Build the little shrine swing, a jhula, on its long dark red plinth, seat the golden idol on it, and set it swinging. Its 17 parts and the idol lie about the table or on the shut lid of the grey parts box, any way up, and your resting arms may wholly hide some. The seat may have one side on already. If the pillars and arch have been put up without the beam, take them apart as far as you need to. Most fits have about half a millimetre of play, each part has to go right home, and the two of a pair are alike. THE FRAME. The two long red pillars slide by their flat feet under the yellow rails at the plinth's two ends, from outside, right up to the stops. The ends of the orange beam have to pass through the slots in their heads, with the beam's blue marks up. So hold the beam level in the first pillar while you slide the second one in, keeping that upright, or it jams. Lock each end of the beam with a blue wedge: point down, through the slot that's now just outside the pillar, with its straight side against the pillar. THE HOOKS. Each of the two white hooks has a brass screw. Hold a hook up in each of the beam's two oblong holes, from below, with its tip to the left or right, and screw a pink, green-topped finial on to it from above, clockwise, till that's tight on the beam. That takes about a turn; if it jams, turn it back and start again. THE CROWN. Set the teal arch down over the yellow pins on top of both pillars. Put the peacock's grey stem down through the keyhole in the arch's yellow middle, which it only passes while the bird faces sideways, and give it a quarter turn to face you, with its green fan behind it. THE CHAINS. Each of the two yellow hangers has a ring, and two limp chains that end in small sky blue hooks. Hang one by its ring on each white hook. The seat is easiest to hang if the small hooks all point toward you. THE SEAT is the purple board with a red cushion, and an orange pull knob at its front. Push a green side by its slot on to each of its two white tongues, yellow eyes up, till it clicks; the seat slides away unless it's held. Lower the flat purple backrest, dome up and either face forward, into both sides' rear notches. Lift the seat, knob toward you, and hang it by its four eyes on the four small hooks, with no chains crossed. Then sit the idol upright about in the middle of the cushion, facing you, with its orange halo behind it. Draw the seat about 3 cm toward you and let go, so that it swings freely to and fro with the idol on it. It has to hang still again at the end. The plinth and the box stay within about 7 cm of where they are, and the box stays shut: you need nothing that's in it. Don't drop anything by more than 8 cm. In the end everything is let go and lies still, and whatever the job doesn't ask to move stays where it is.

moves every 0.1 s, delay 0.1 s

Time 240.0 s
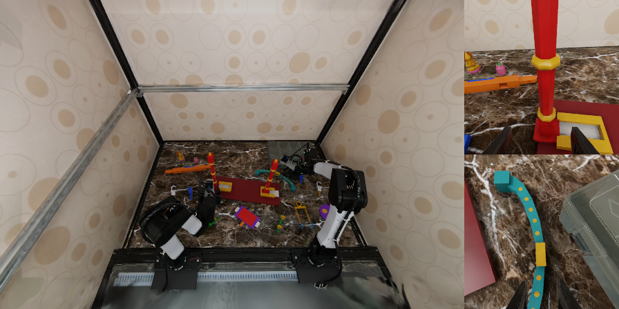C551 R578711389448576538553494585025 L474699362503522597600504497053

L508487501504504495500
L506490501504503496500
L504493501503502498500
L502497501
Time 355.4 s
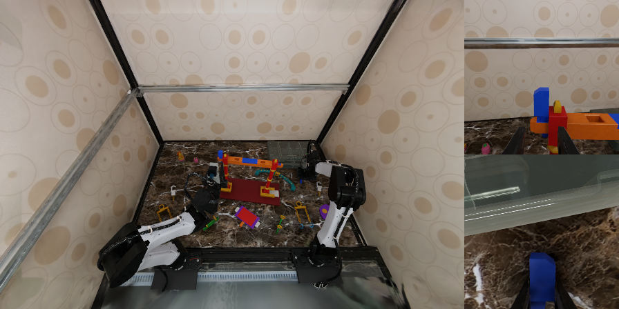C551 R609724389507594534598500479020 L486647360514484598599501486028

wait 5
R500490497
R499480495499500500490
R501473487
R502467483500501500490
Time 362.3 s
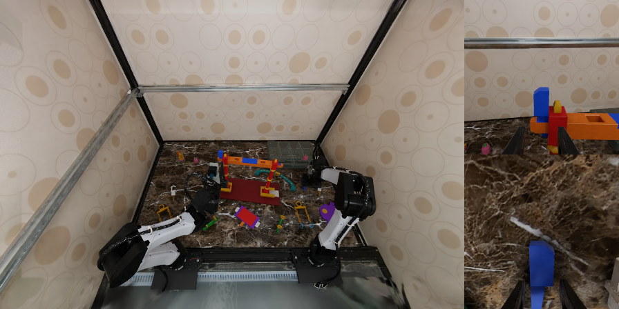C551 R611720374506595530597502475031 L486647360514484598599501486028

R498467492501500499500
R499479497
R500488501501500499500
R500494502
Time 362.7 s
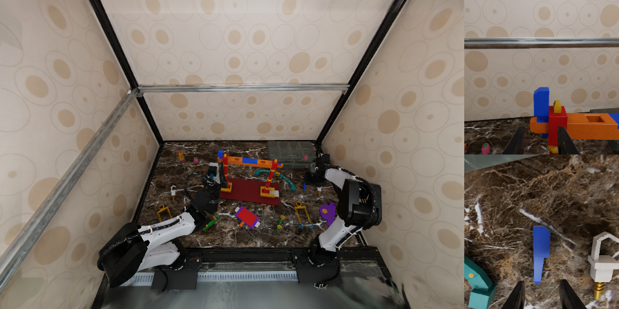C551 R611713372507595532597502475031 L486647360514484598599501486028

R500495502
R500495503
R500495502
R500495502
R501495502
R501495502
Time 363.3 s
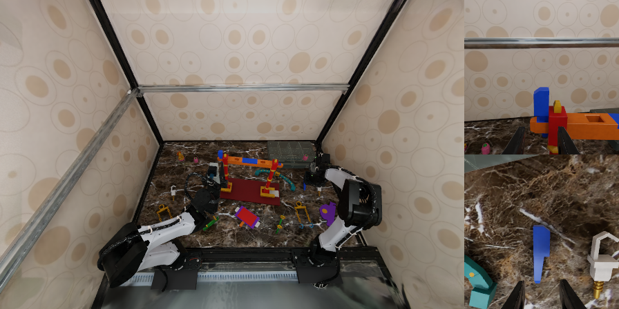C551 R611712372507595532597502475031 L486647360514484598599501486028

R501497502
R501498500
hold
hold
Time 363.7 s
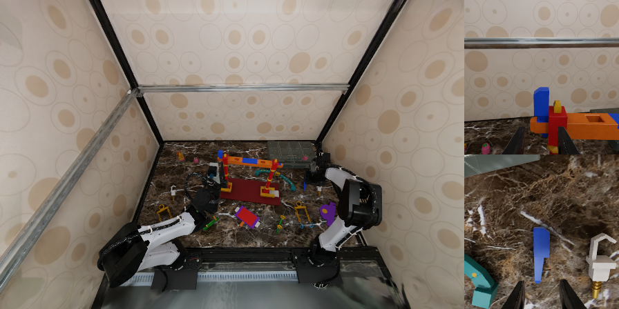C551 R611711373507595532597502475031 L486647360514484598599501486028

hold
R501507501494500501513
R501514501489500502513
R503509511490500502529
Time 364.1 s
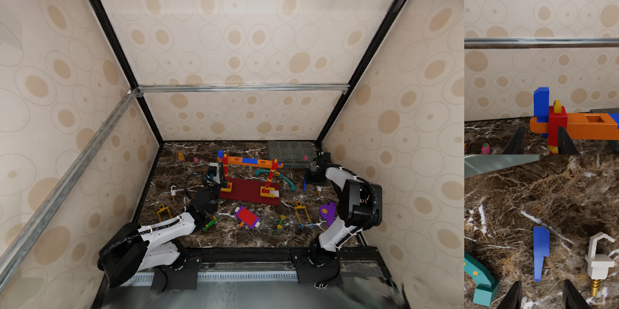C551 R611709375506595531597502475049 L486647360514484598599501486028

R504509513490500502523
R503507509493500501512
R501506506496500501500
R499512498495500501500
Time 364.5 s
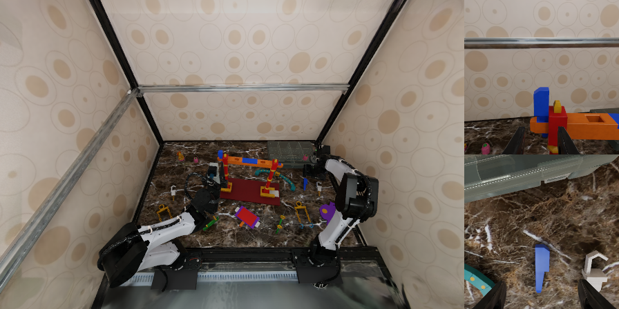C551 R613707381506595530597501475066 L486647360514484598599501486028

R499515495495500501500
R499515496495500501500
R500515497495500501500
R500515497495500501500
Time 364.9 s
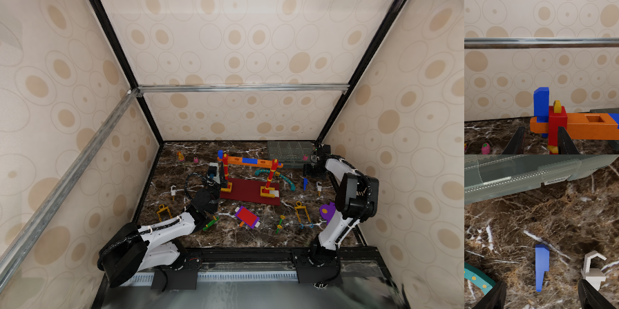C551 R612707380506596529597501475066 L486647360514484598599501486028

R500515497495500501500
R499513497496500500500
R499508498
R500503499
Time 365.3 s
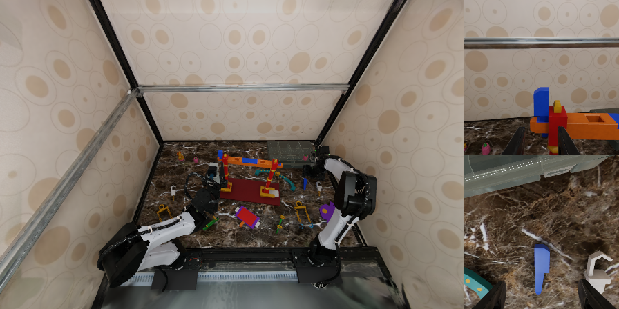C551 R612710380506597525597501475066 L486647360514484598599501486028

hold
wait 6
R500509500
R500517501501500500500
R501522505502500500500
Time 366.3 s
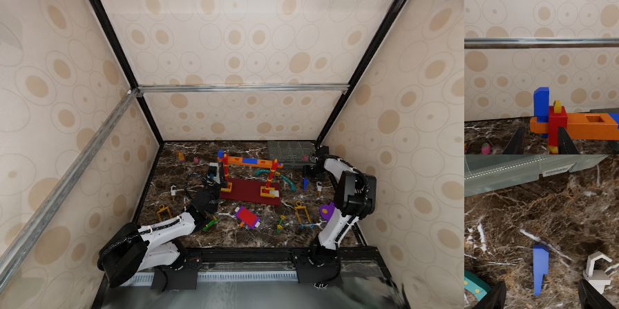C551 R613712380506597525597500475066 L486647360514484598599501486028

R501522510503500500500
R502513512504500499500
R502509513505500499500
R502508511504500499500
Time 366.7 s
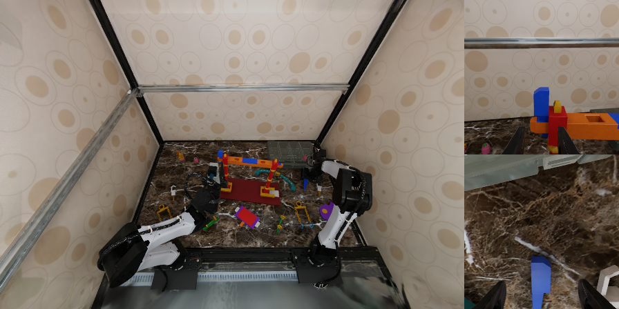C551 R613719381506596526597500475066 L486647360514484598599501486028

R502508509503500500500
R501510505
R500508503
R499508502500500500500
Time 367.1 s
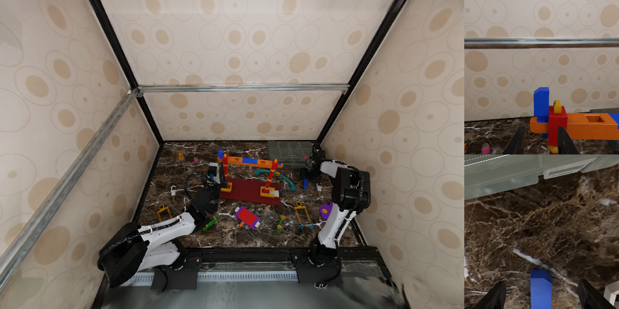C551 R613721383507596527597500475066 L486647360514484598599501486028

R499508502
R500508500499500501500
R500505499499500501500
R500502500
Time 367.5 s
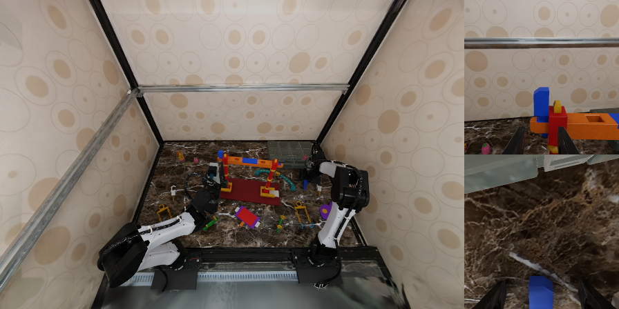C551 R613724382506597525597500475066 L486647360514484598599501486028

hold
hold
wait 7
R499500500500499500460
R499500500500499500460
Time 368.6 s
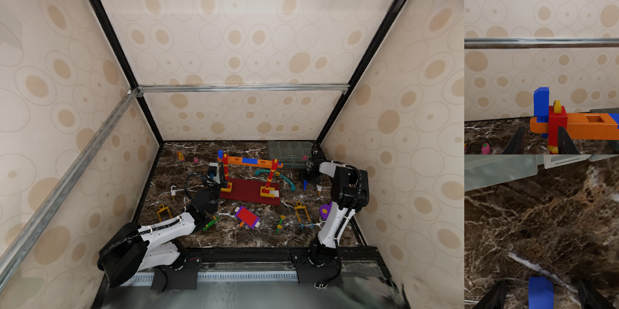C551 R613724382506597525597500475047 L486647360514484598599501486028

R500500500500500500462
R500500500500500500482
R500500500500500500489
R500500500500500500490
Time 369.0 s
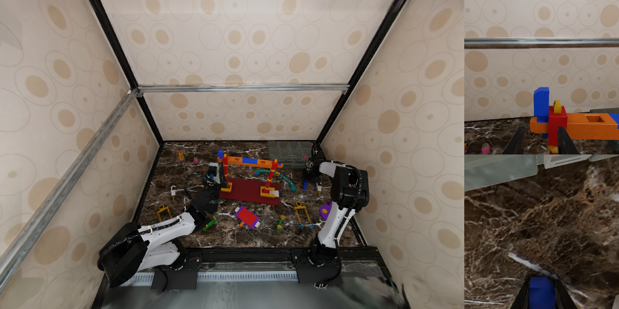C551 R613724382506597525597500475020 L486647360514484598599501486028

R500500500500500500490
hold
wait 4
R500487501 L507507493496508501500
R501474502502500500490 L513514487492515502500
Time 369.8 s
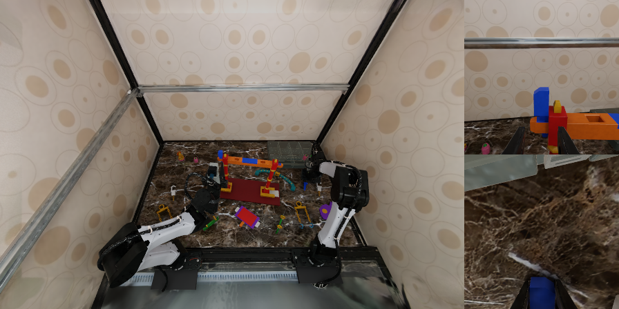C551 R613724382506597525597500475020 L486647359515484598599501485028

R499460504503498497490 L518502477492525498500
R498446507506495494490 L521490471492531493500
R492431512513491488490 L540489477487538490500
R485422515518487484490 L558493487483542490500
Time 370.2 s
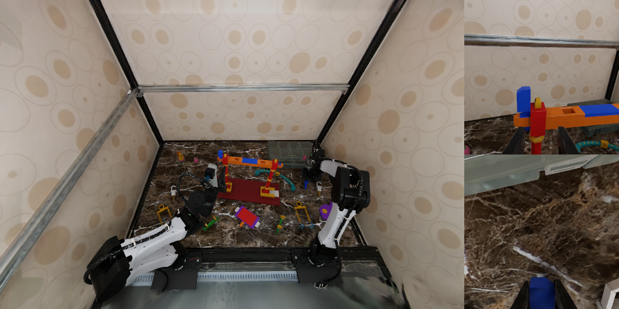C551 R613716383508596527597498477020 L490643352538486591592493461028

R478416514521485482490 L570496497477544490500
R477415511522484481490 L573500498474545490500
R478416505523486481490 L565502494470543490500
R479416501523487482490 L557494488469542488500
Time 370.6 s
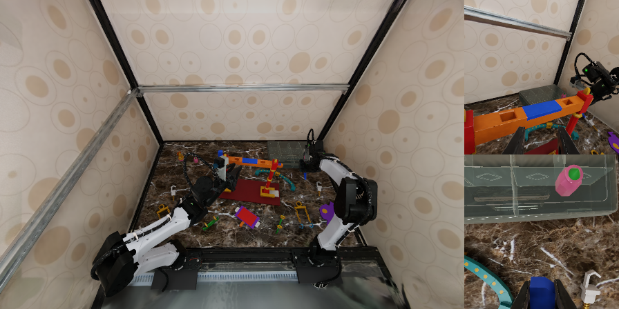C551 R602690387516585551599484495020 L513644354574504567565470430028

R479416496524488482490 L549491487468539488500
R480415493524489483490 L543492487467536489500
R482415487525490484490 L532495488472529492500
R483414484526492485490 L522496489478523494500
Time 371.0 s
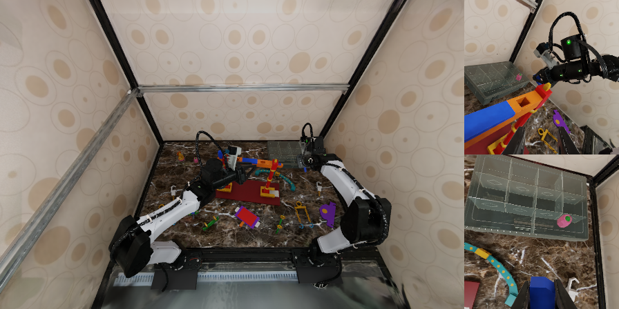C551 R594670386518572567596472505020 L526643353591511541540445427028

R485415478527493486490 L510493493488513495500
R486416474527494487490 L503490498495505496500
R490416469528496489490 L500488500499501497500
R493415466529497490490 L499488502
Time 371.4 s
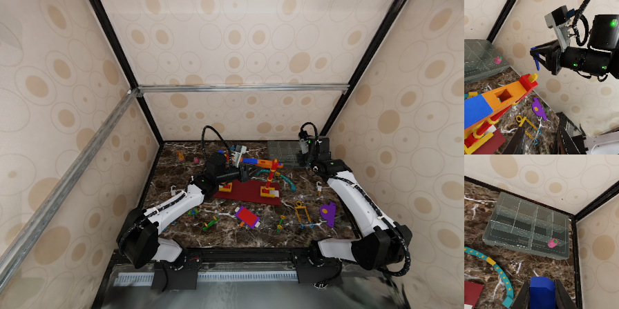C551 R585645376516550585591459507020 L528645351594513531531436430028

R495417467531499494490 L499488502
R495420469533501498490 L499488502
R490434482534504505490 L499488502
R485447493535506512490 L499488502
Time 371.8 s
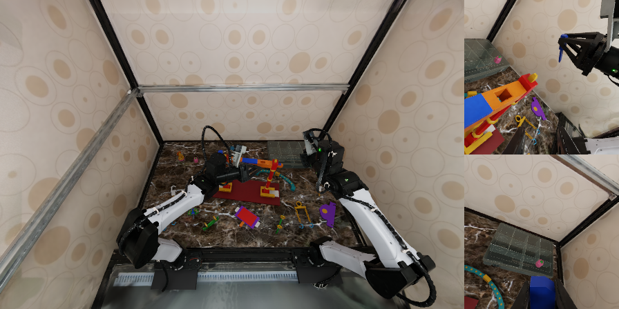C551 R580627368512525596589455500020 L528644351594512531531435430028

R480464502532507516490 L499489502
R478472503531508520490 L499492502
R481473497531508524490 L499496501
R484473490530508528490
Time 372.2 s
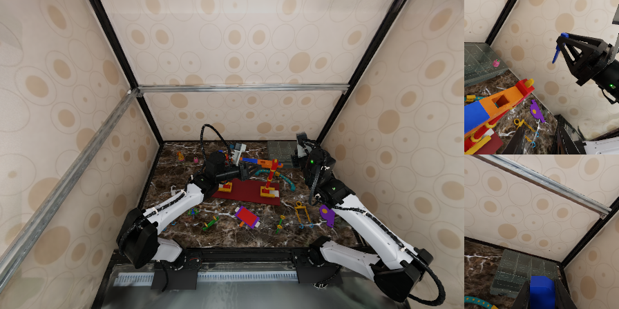C551 R568629370511507599593465492020 L528642352594511531530436430028

R489475482529507531490
R492477477528506533490
R495484476523505531490
R496489476519504528490
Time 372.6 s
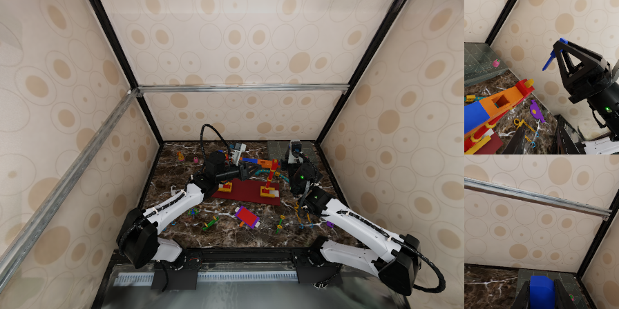C551 R561630366512492599598484487020 L528642352594511531530436430028

R496490484514503522490
R496491491511502516490
R498491498508502512490
R499494501506501509490
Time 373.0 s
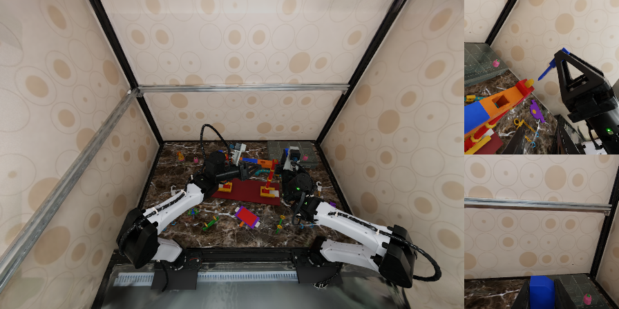C551 R557631364514486598599496485020 L528642352594511531530436430028

R500494500504501507490
R501495499503501505490
R503493497503501506490
R504491497503501506490
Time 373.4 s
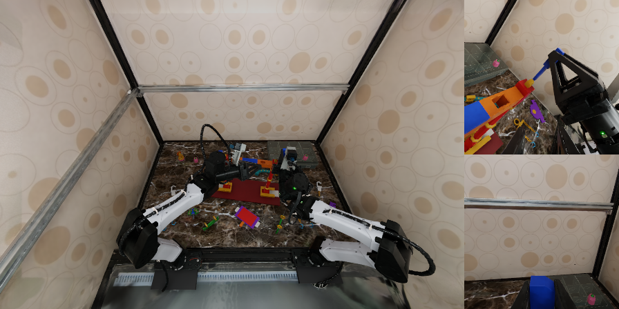C551 R556633365514486598599496485020 L528642352594511531530436430028

R504491496504501506490
R504490496504501506490
R504490496504501506490
R504491496503500506490
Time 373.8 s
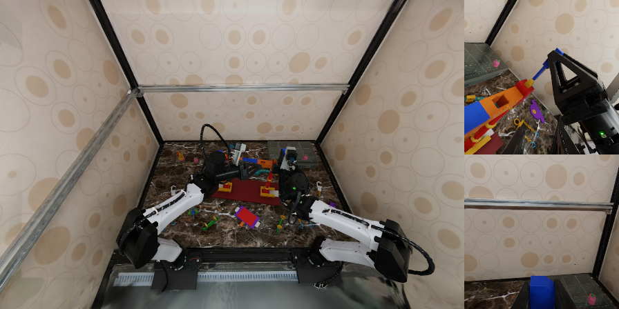C551 R556632365515486598599497484020 L528642352594511531530436430028

R504492496503500505490
R503493497502500504490
R503494497502500503490
R503495497
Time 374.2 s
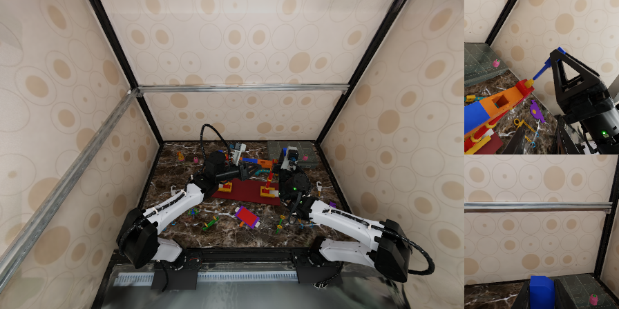C551 R556631365516485598599500484020 L528642352594511531530436430028

R503496498
R501498499
hold
R499502501
